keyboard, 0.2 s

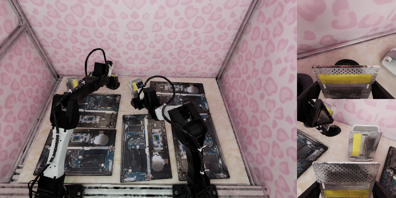R -44 799 639, -45 48 76, 86 0 51, 78. L -231 803 787, 17 66 73, 96 4 -27, 78. Camera 882, 1 79 62, 100 -2 0

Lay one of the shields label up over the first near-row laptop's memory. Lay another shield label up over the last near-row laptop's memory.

R> d6 r15 s3 l1 x11 L> a9 r21 s5 j2 x11
